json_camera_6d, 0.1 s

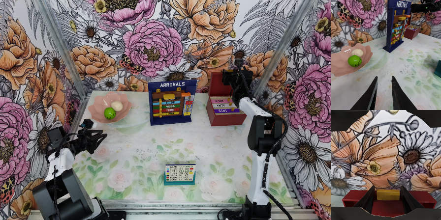R 357 -219 1021, -7 -71 70, 100 -5 5, 56. L -287 111 831, 61 -30 73, 75 51 -41, 26. Camera 887, 2 -65 -76
{"right": {"position": [0.357, -0.219, 1.021], "rotation": [0.000, -0.700, -0.714, 0.998, -0.050, 0.049], "gripper": 0.056}, "left": {"position": [-0.287, 0.111, 0.831], "rotation": [0.250, -0.803, -0.541, 0.752, 0.513, -0.413], "gripper": 0.026}}

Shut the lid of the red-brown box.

{"right": {"position": [0.357, -0.219, 1.021], "rotation": [0.000, -0.701, -0.713, 0.997, -0.051, 0.050], "gripper": 0.051}, "left": {"position": [-0.287, 0.111, 0.831], "rotation": [0.251, -0.803, -0.541, 0.752, 0.513, -0.413], "gripper": 0.026}}
